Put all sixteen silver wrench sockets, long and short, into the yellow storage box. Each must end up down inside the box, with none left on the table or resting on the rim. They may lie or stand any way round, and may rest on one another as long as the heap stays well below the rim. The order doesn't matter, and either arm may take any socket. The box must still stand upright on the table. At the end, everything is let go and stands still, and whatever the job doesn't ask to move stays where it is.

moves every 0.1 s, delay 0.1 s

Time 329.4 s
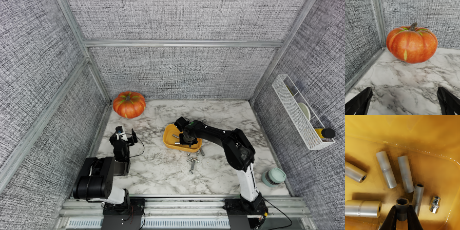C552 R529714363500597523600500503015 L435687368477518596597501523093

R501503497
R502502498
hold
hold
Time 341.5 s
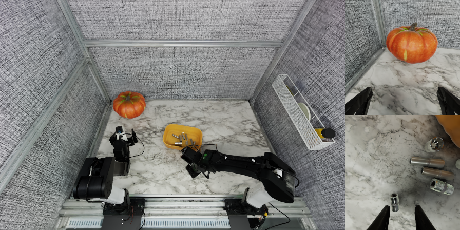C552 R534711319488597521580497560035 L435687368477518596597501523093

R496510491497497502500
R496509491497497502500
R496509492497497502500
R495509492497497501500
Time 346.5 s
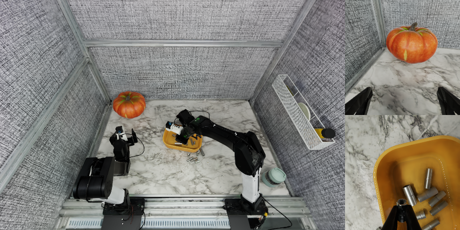C552 R512698361459590515536501593013 L435687368477518596597501523093

R480522519502487507490
R481520517502489508490
R480521518503489508490
R484523517502491507490
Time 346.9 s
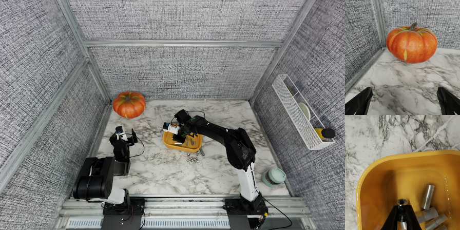C552 R508704364456589512527501596013 L435687368477518596597501523093

R487520514501493506490
R487515512501495506490
R488512510501496506490
R489511509501497505490
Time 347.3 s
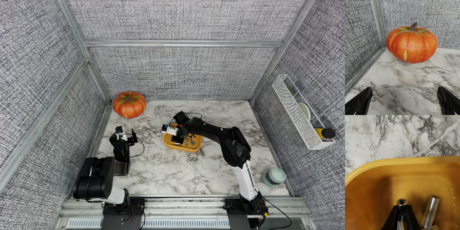C552 R506710366453588511523500597013 L435687368477518596597501523093

R490513507500497505490
R491515505499497504490
R492517504499497503490
R493516503498498503490
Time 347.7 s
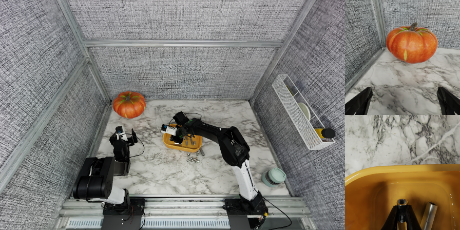C552 R505712367452587512522499598013 L435687368477518596597501523093

R495514503498498503490
R496512503498498503490
R496511502498498503490
R497511501498498502490
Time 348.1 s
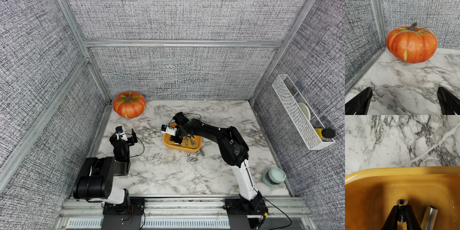C552 R504712368451586513522498598013 L435687368477518596597501523093

R497512501497498502490
R498512501497498502490
R498510501498498502490
R497504501
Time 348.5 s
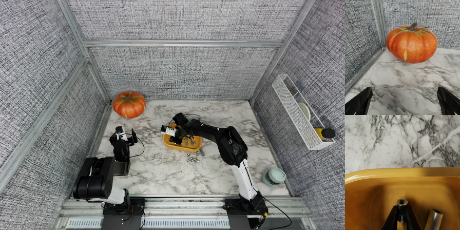C552 R503714367450586510521500598013 L435687368477518596597501523093

R498501501
hold
R501502501
R501501501
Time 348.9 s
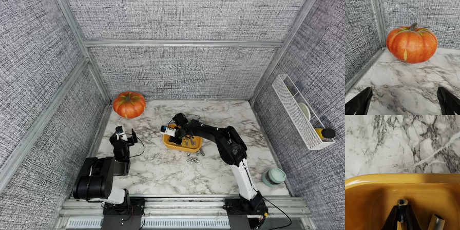C552 R502715367448585510519500598013 L435687368477518596597501523093

R502501501
R502502501
R502501500
R502501500
R502502500
R502501500
R503492503499502499533
R504483506499502499533
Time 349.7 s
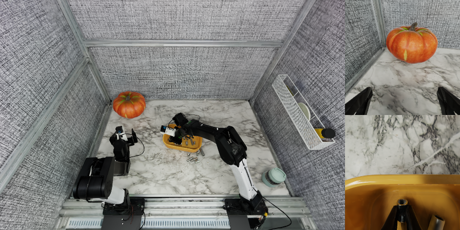C552 R502715367448585509519501598016 L435687368477518596597501523093

R508467507498508499524
R510453505498512499500
R516450494497516500500
R520444486498518501500
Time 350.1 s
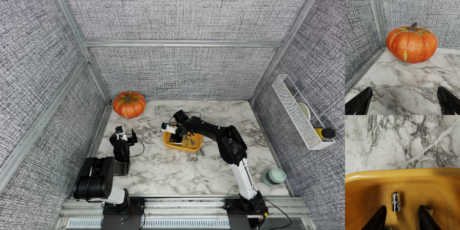C552 R505711369452587509525503597044 L435687368477518596597501523093

R523443480499519502500
R525450477499520502500
R526462474498521501500
R527471472497521500500
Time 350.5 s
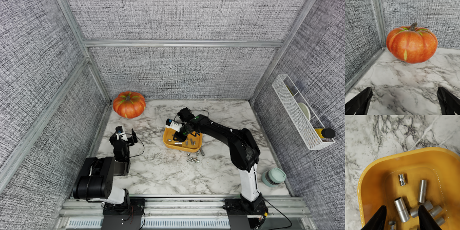C552 R512699364454587516541505591044 L435687368477518596597501523093

R528474472497522500500
R526473470498522501500
R526475468499523502500
R526476466499523502500
